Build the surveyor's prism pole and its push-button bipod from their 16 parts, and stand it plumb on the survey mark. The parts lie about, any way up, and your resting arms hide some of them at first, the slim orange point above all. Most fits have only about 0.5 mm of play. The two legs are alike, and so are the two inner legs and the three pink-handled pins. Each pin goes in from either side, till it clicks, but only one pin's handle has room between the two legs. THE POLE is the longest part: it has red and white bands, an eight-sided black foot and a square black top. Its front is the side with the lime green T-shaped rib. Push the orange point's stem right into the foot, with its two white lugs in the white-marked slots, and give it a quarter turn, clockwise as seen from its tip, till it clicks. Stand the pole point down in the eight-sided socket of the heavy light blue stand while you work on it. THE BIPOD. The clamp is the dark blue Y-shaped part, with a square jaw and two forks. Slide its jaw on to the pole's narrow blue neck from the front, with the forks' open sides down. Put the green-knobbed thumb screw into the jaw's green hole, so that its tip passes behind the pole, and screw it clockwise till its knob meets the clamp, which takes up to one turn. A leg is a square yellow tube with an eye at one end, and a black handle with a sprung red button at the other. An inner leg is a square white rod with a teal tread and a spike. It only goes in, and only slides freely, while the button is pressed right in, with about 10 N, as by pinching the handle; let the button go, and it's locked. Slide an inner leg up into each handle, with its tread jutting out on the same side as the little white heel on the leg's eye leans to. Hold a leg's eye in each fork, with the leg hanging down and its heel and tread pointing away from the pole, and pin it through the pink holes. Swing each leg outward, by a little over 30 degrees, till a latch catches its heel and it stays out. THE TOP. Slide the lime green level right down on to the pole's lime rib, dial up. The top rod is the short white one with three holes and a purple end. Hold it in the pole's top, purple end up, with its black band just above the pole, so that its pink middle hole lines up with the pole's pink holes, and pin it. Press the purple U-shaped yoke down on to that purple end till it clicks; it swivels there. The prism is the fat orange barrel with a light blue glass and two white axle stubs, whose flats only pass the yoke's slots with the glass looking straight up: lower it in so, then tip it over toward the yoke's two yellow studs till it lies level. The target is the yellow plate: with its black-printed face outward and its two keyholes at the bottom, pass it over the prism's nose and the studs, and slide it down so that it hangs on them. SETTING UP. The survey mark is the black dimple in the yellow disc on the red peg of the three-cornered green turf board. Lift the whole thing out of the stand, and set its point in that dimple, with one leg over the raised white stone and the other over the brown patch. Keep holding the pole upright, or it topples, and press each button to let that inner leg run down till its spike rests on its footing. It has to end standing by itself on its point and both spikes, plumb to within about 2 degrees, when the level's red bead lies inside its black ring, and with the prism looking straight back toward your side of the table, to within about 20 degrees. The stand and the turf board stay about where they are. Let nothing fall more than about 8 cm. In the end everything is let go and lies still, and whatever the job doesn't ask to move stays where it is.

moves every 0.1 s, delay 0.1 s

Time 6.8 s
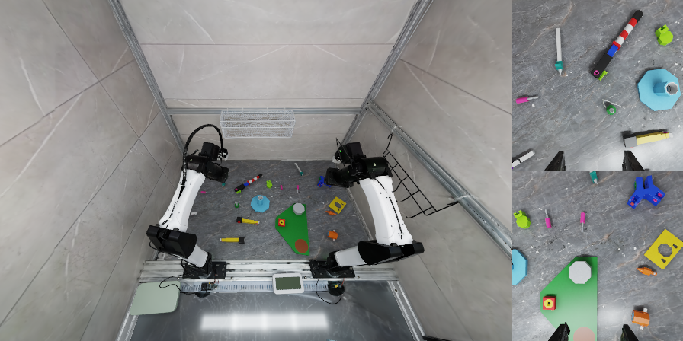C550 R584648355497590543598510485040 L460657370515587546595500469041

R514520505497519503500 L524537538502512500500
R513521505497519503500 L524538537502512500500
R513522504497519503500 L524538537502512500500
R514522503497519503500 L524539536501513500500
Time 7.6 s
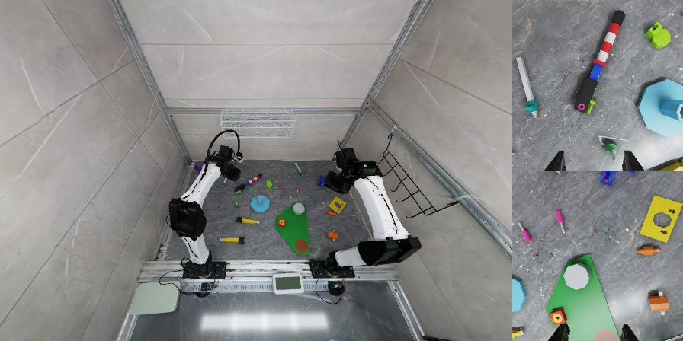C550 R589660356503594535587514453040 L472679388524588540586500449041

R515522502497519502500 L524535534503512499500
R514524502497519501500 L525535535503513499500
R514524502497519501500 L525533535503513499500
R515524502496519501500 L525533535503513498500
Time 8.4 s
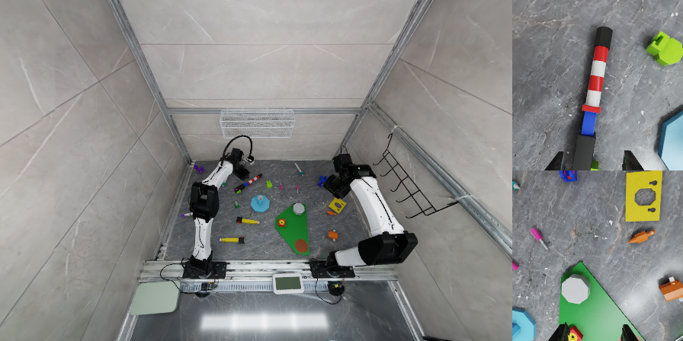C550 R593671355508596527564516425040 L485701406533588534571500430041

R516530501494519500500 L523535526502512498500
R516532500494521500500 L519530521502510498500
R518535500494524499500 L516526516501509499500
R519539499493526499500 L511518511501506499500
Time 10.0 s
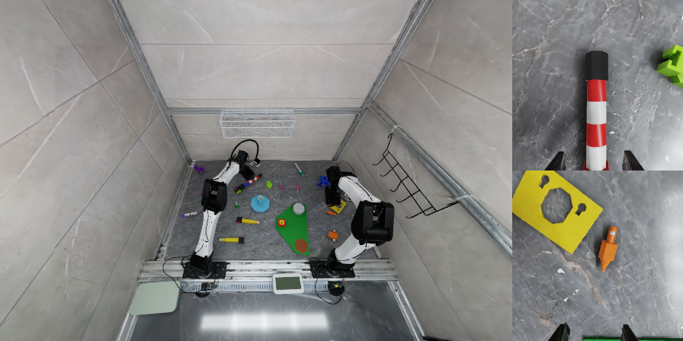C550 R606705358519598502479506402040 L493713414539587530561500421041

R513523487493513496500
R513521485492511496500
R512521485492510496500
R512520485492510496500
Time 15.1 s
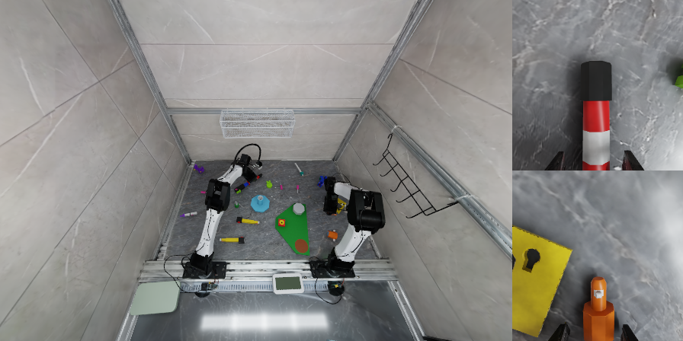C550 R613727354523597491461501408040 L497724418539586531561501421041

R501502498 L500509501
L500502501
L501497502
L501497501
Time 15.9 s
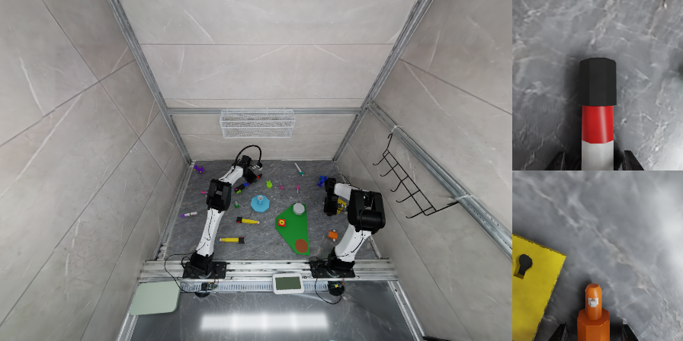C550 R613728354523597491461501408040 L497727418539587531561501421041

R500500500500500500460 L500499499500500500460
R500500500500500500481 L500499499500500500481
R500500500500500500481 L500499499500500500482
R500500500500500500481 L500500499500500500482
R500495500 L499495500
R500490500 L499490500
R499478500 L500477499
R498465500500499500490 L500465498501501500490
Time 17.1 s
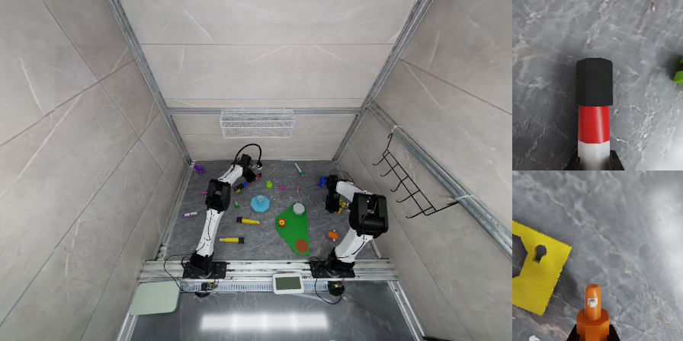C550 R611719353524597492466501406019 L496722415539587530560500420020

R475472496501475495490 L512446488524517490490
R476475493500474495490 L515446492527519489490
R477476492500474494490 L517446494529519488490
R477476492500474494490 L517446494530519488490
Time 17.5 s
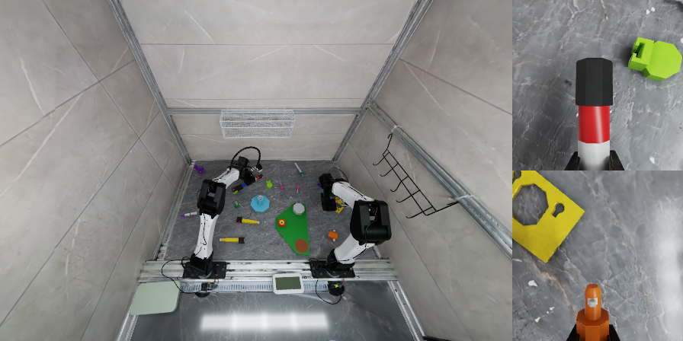C550 R602711352528596501494503400019 L497714407549580536548510413020

R477476492501474493490 L516445493531519489490
R477476493501474493490 L516443493532520489490
R477476493501474493490 L516442493532520490490
R478476494501475493490 L516443492532519490490
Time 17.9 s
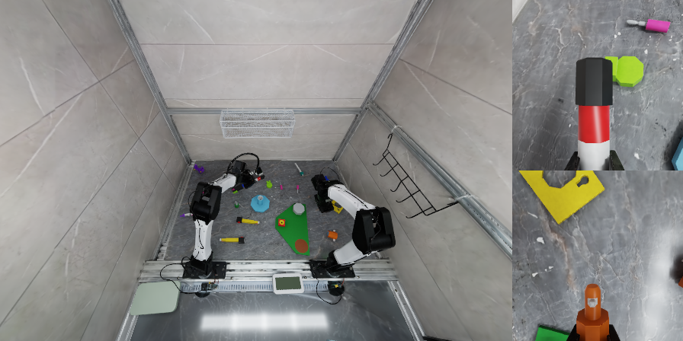C550 R594705350531595509521503402019 L499708402560568542535525410020

R478477493501475493490 L515444491532519491490
R478477493502475493490 L514445489533519491490
R478477493502474492490 L514445488533518491490
R478476493502474492490 L513445487534518492490
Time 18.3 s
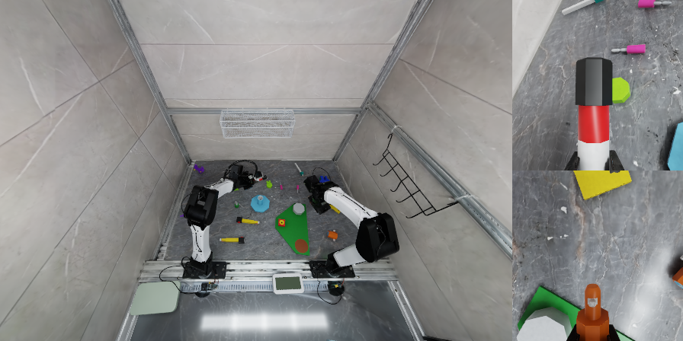C550 R585700348532593518546502411019 L502701397570555546524542413020

R478476494502475492490 L513444486534518492490
R478475495503475492490 L513443486535518492490
R477474496504475492490 L513444484535517493490
R476471498505475493490 L513446483535517493490
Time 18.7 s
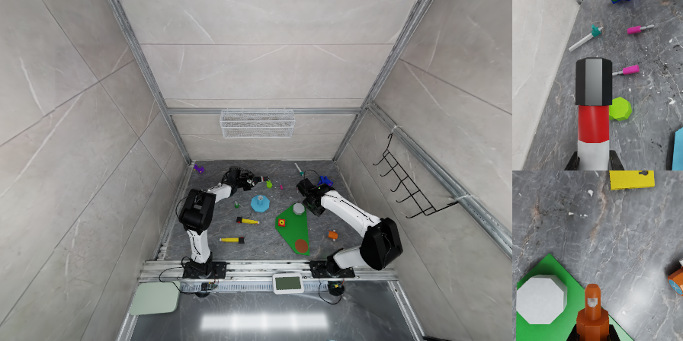C550 R577696345533591526568496427019 L504693392579541546514561422020

R475469499506475493490 L512446482535516494490
R474468501507476493490 L512447481535516494490
R473467500507476493490 L511447479535516494490
R474468500507476494490 L510448478535516494490
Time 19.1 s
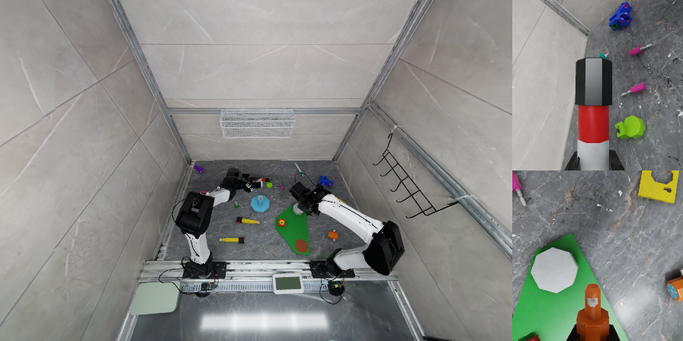C550 R569691343531588536584491447019 L507686387585528544508577437020

R474467500507476494490 L510449478535515494490
R474467500507476494490 L509450477536515495490
R473466500508475494490 L509450476536514495490
R472466499508475494490 L508451475536513495490
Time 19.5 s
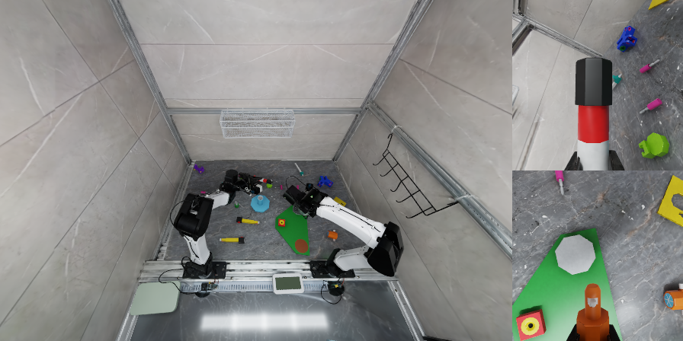C550 R561685342527585544594485470019 L509679382591515538503590457020

R472466499508475494490 L508452475536513495490
R472465499509476494490 L507453474536512495490
R471465499509476494490 L506454474536512496490
R471466499509476494490 L505455473535511496490
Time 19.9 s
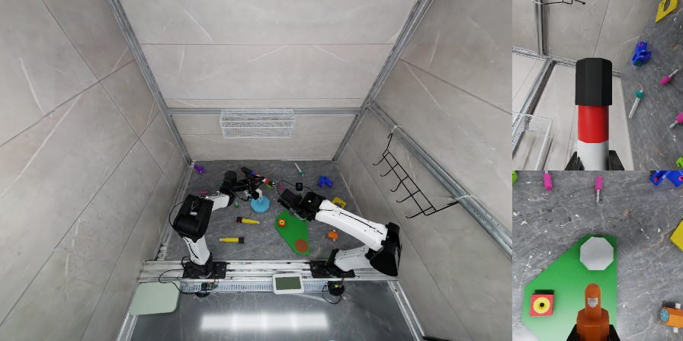C550 R553680340521582552598480492019 L511672377595504532503598479020

R470465499510476494490 L505456473535511496490
R470466499510476494490 L505459473535510496490
R469466499510476494490 L504461473535509496490
R468466499510476494490 L504462473534509496490
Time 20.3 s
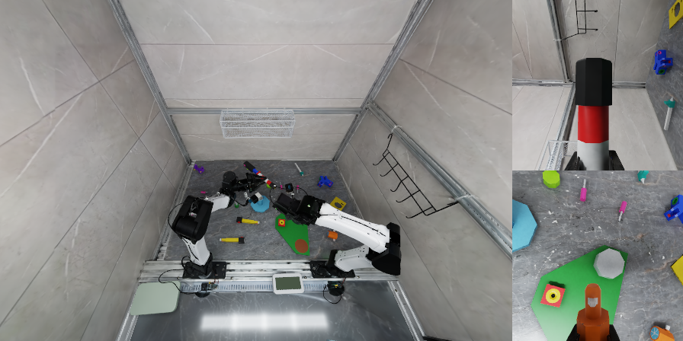C550 R545674338513579560594472516019 L514664371597495522504600505020

R468467500510477494490 L503462473534508496490
R467468500510478495490 L503462473534508496490
R473473502509484498490 L502465477530506496490
R479477503508489501490 L501469481526505496490
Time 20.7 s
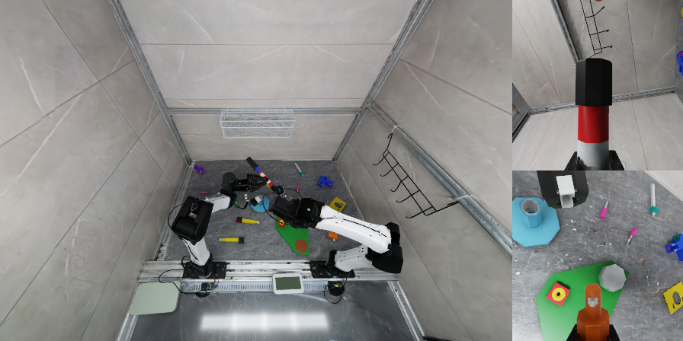C550 R536668336504575566584461538019 L516657364599488510508594533020

R484480504507493502490 L500472485522504497490
R486480504507495504490 L500474487519503497490
R486481503506496505490 L500475489517502497490
R487482503506498506490 L500474489516502496490
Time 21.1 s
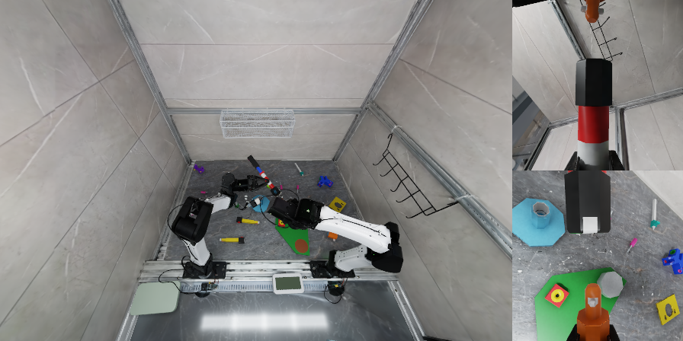C550 R535667336503573568580457543019 L516655361599487504510589544020

R488482504506499507490 L500473490516502496490
R489482504506499507490 L499475492514501497490
R489483504505500507490 L499477494512501497490
R489483504505500507490 L499479495510500497490
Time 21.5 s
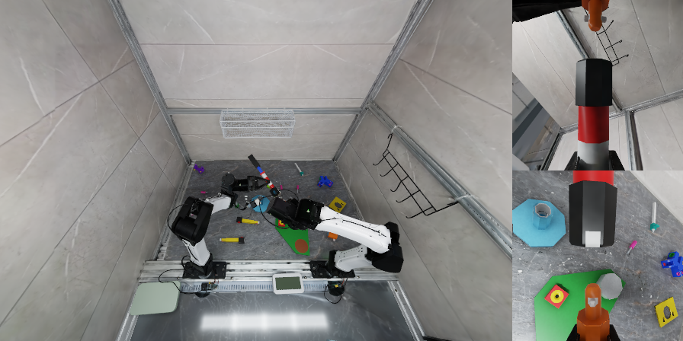C550 R534666336502573569579457543019 L516654359599486501512586550020

R491485503504500506490 L499480496508500497490
R494492502503500504490 L499481497507500498490
R498497501 L499481497507500498490
L499483498506500498490
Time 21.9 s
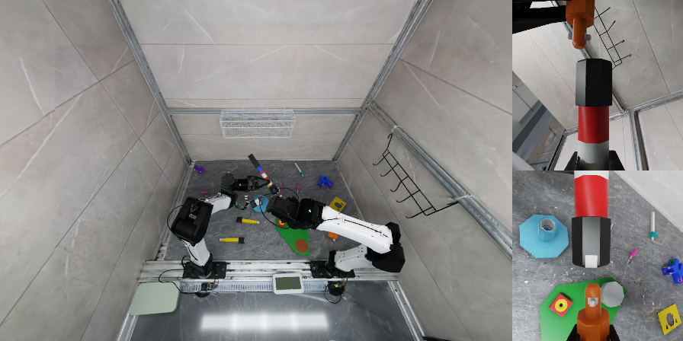C550 R532663337499570571581459542019 L516652359599485501513584553020

L499490499503500499490
L499498500
L500502501
L500502501
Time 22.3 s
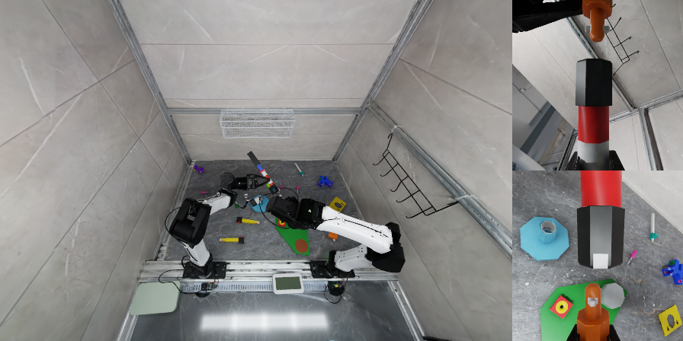C550 R532662337498570572581459542019 L516648358599483500514581557020

R500498500 L500502501
R500495502500501499490 L500502501
R499493502 L500502501
R499493503 L500502501
R500496503499502498490 L500502501
R501500503499502497490
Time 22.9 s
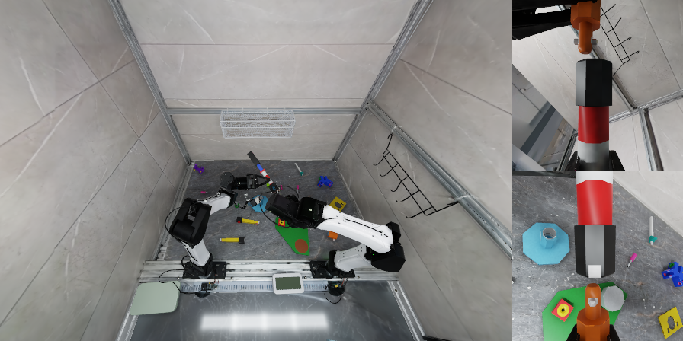C550 R530660338497569572582460541019 L516648358599483500514581557020

R501501503499502497490 L500502501
R502502502499501497490
R503502502
R503501501 L500502501
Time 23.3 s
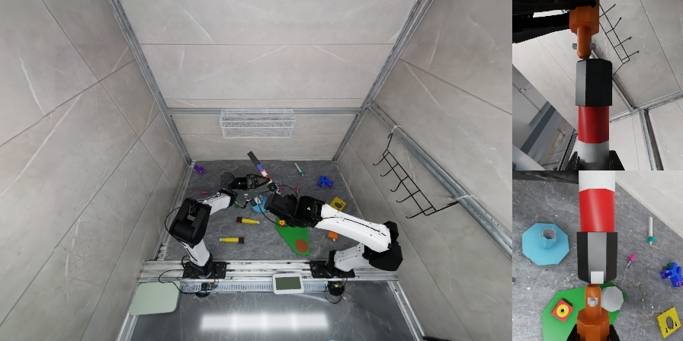C550 R530659338498569572582459541019 L516648358599483500514581557020

R502501501
R502501501
R502501501
R502502501
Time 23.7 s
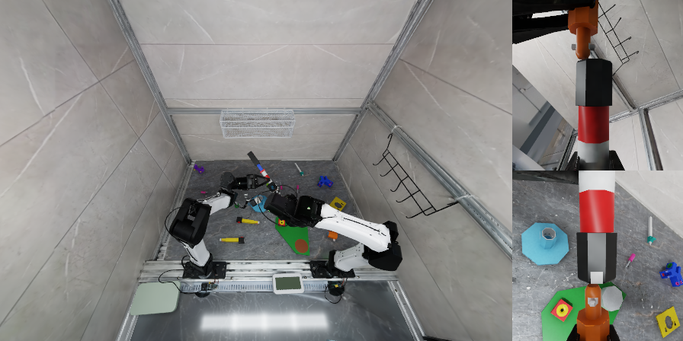C550 R530659338499569572581459541019 L516648358599483500514581556020

R502501501
hold
hold
hold
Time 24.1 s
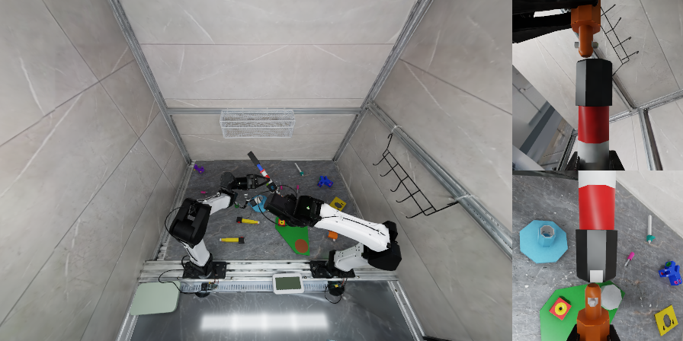C550 R530660338499570572581458541019 L516648358599483500514581556020

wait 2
R500501500
R501501500499500500490
R501502501498501500490
R502503502
R501503501
R500503499
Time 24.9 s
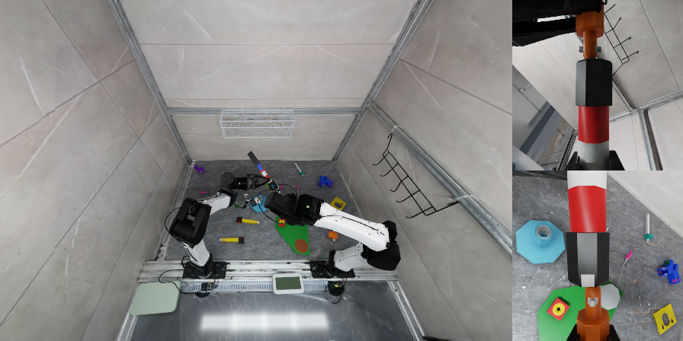C550 R531660339501570572582458540019 L516648358599483500514581556020

R499503498
R498503497
R498503497
R499503498
R499503498
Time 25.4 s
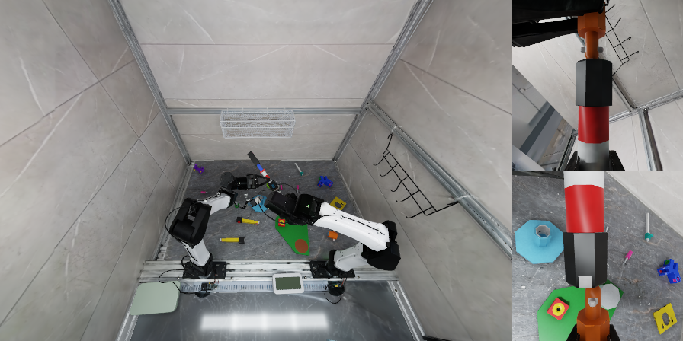C550 R531660339501570571582458540019 L516648358599483500514581556020

R499502498
R500502499
hold
hold
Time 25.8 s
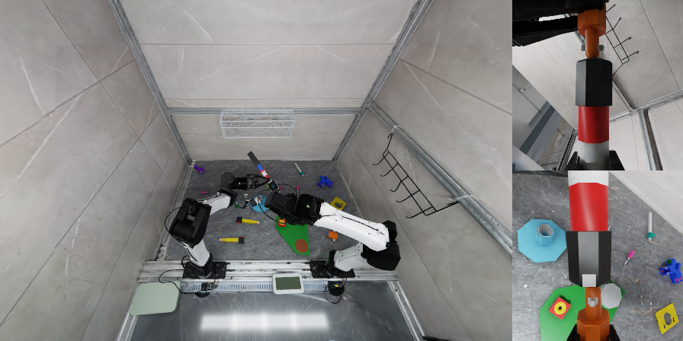C550 R531660339500571570582459541019 L516648358599483500514581556020

R500500500
R499499501
R499499502
R498498502
R497498503
R497498504501500501490
R497497504
R497496504
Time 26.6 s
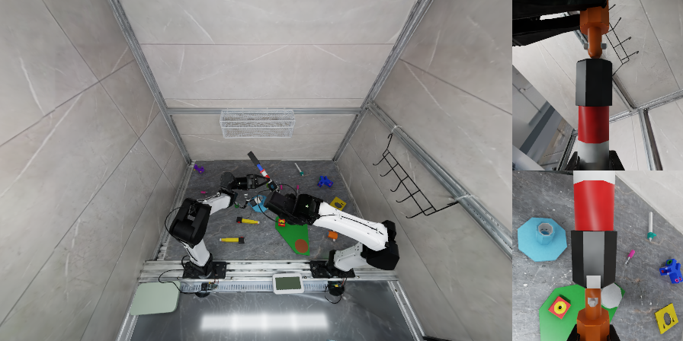C550 R531661339501571570581458542019 L516648358599483500514581556020

R497496504
R497496504
R497496504
R497496504
R497496503
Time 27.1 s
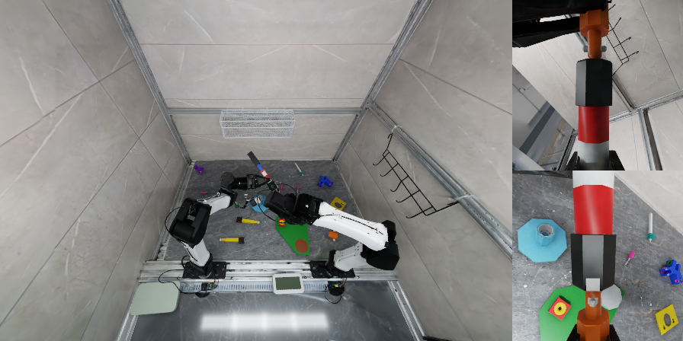C550 R530660340500571571581459541019 L516648358599483500514581556020

R498497502
R499498501
hold
hold
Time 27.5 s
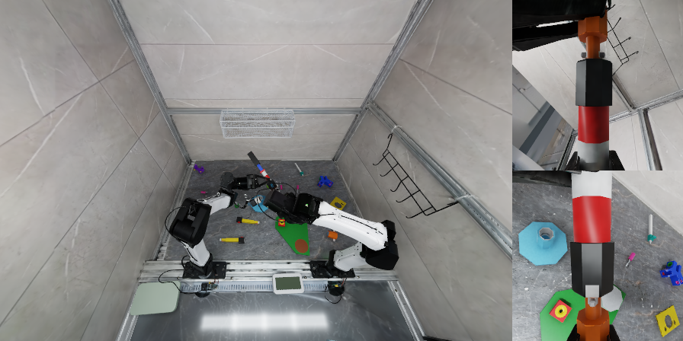C550 R530660340500571571582459541019 L516648358599483500514581556020

hold
R500499501
R499498502
R498497503
R497497504
R496496505
R496496505
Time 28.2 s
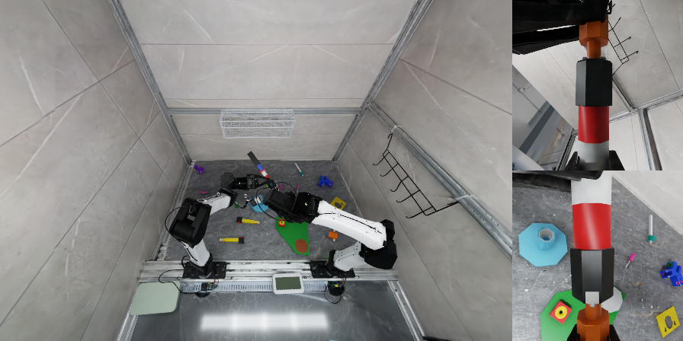C550 R529659341500571571582459541019 L516648358599483500514582556020

R496496505
R497496505
R497496504
R497496504
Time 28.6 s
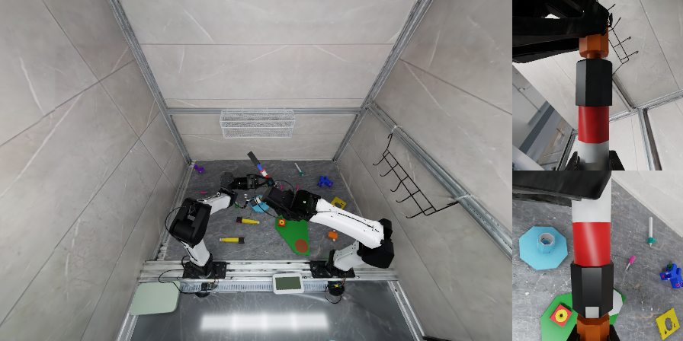C550 R528659343500571571582459541019 L516648358599483500514582556020

R497496504501500501490
R497495504
R496495504502500502490
R495494505502500503490
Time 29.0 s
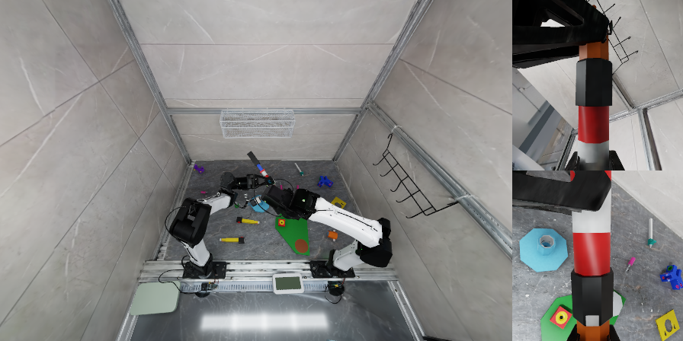C550 R528658344500571571582459541019 L516648359599483500514582556020

R495493505503500503490
R494493505503500503490
R494493505503500504490
R494493505503501504490
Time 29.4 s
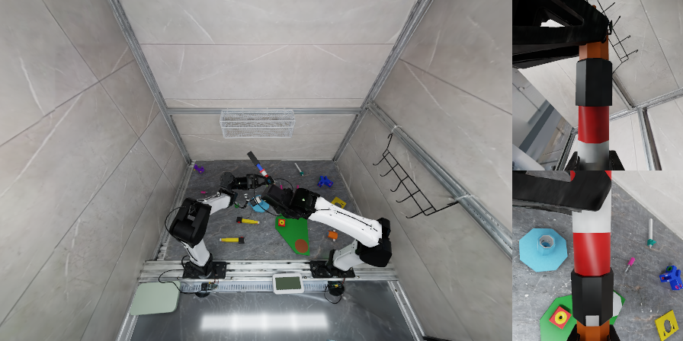C550 R528658344500571570581459542019 L516648359599483501514582556020

R494493505503501504490
R494493505503501504490
R494493505503500504490
R495493504503500504490 L501500498
R495493504503500504490 L501500498
R495493504503501504490 L501500498
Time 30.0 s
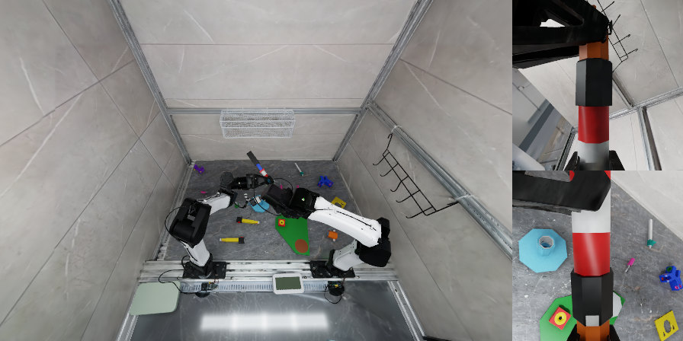C550 R527658344500571570581459541019 L516648359599483501513582556020

R500500500500500500490 L500500500500500500490
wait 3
R499500501499499502490
R499500501498498503490
R498500501494496508490
R498500500490493512490
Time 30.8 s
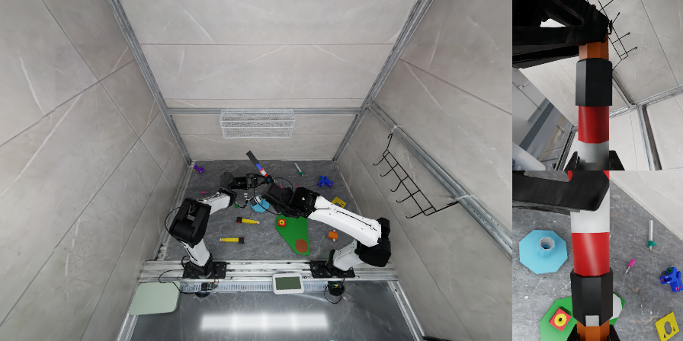C550 R527658345498572570582461543019 L515648360598483503513582556020

R498500498487491516490 L501500498
R497500496486489518490 L501500496
R497501495486489520490 L501500496
R496501495486489520490 L501500496
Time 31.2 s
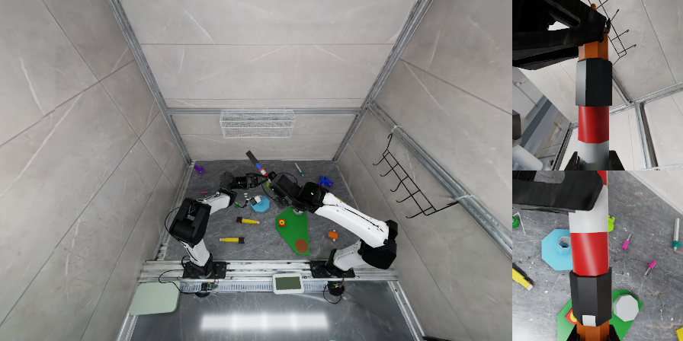C550 R527658346484578560582477552019 L515648361598483504512583555020

R496501495485488521490 L501500496
R496501495485488520490 L501500496
R496501494485488521490 L501500496
R495501494486488521490 L501500496
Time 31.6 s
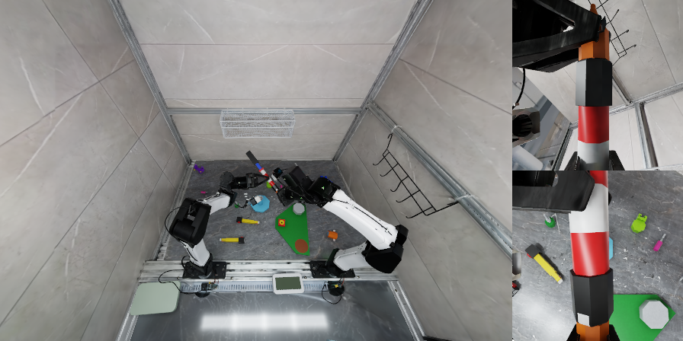C550 R527658345461581543578505563019 L515648361598483504512583555020

R495500494485488521490 L501500496
R495500494485488521490 L501500496
R495500494485488521490 L501500497
R494500495485488522490 L500500498
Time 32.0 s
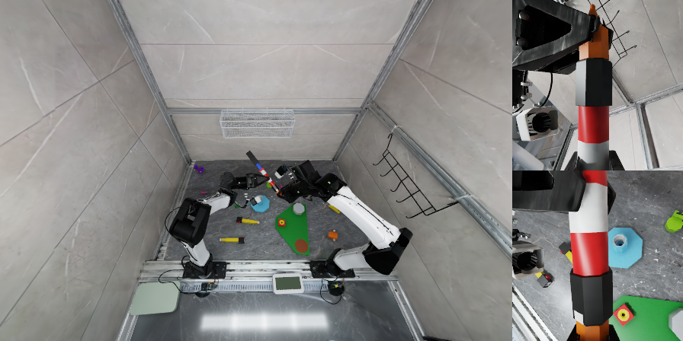C550 R527658345444578528570526567019 L516648360598482503513582556020

R494500495485488522490
R494500496485488522490
R494500496485487522490
R494500496484487523490
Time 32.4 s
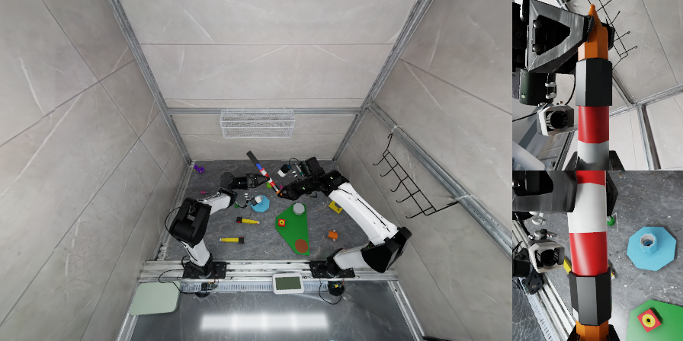C550 R527658344427568509555550567019 L516648360598482503513582556020

R494500496484487523490
R495500495483487523490
R495499494483487523490 L501501498
R496499492482486524490 L502501497
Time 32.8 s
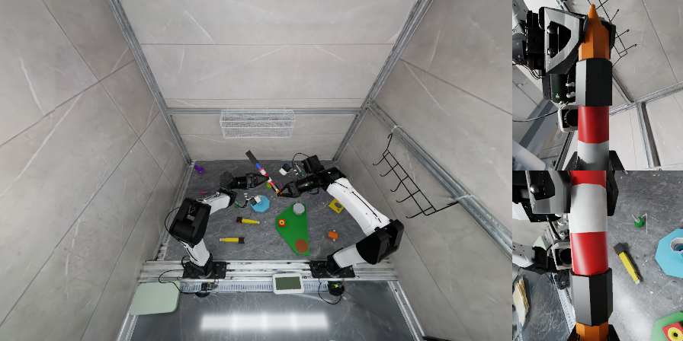C550 R526658345416554494538567564019 L515648361598482504512581557020

R497499491481487524490 L502501496
R498498491481487523490 L503501496
R498497490482489520490 L503500495
R499495491484492517490 L503499495
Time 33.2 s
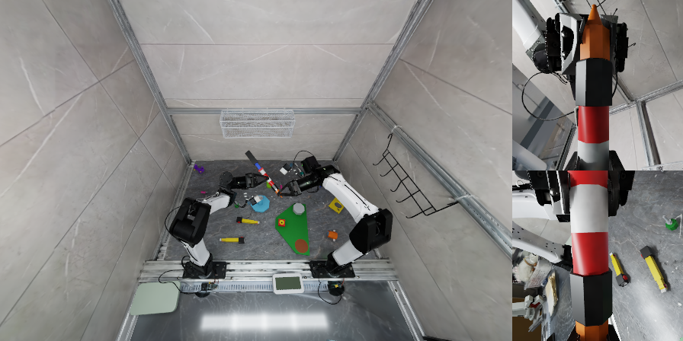C550 R525658345410539481521578560019 L515648361598483504512581557020

R499494490487495512490 L503498495
R499493490489497509490 L504497495
R499493491489498507490 L504497495
R499493492489498507490 L504497496
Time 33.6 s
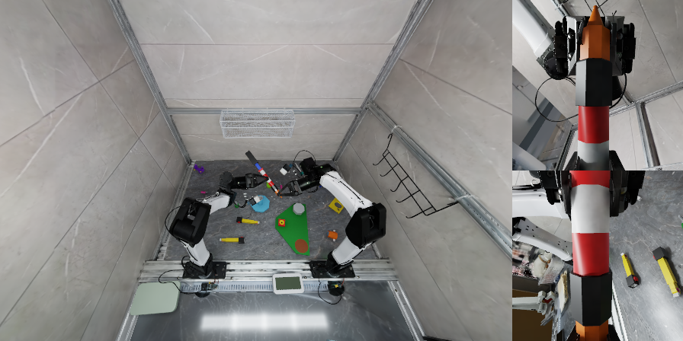C550 R525659345409532476514581557019 L515649361599483503512581557020

R499493492489498507490 L504497496
R499493491489498507490 L504497496
R499493491489498507490 L504497496
R499493492489498507490 L504497496
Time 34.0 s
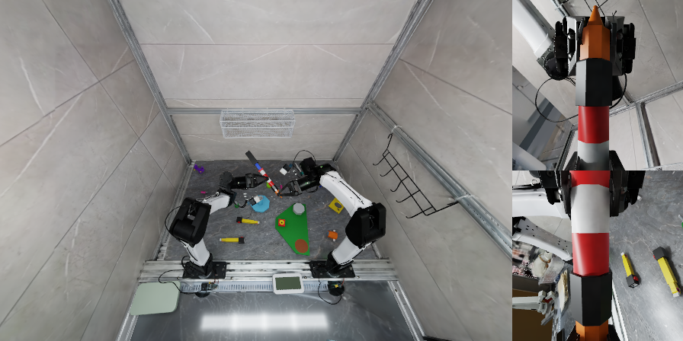C550 R525659345409533476513581557019 L515649361599483503512581558020

R501497494495499504490 L504497496
R503501496500500500490 L504497496
R503501496500500500540 L504497496
R503501495499500500540 L504497496
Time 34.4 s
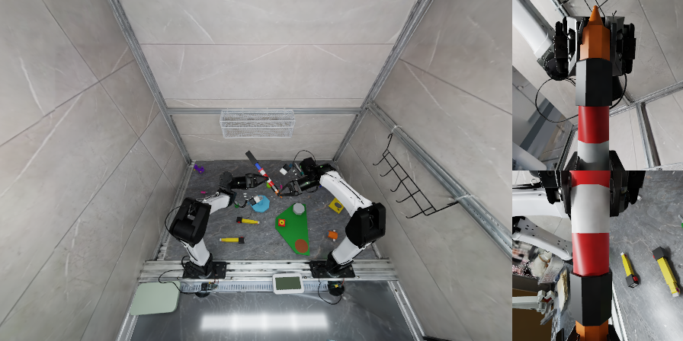C550 R525659345409533476514580559023 L515649360599484502512581558020

R503501494497500501533 L503496498
R503500487492499501505 L496493513497493497490
R503500485491499501500 L493492516498491497490
R504501484489499500500 L494492516498491497490
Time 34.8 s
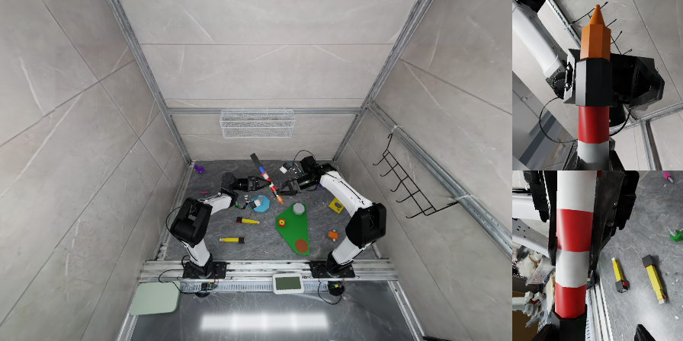C550 R525659348408534479514575565060 L517650355599486493516581556020

R504501484489499500500 L495493514499492497490
R504501484489499500500 L496493512500492497490
R504501485490499500500 L495496513499492498490
R505499487492499501500 L494500511497492499490
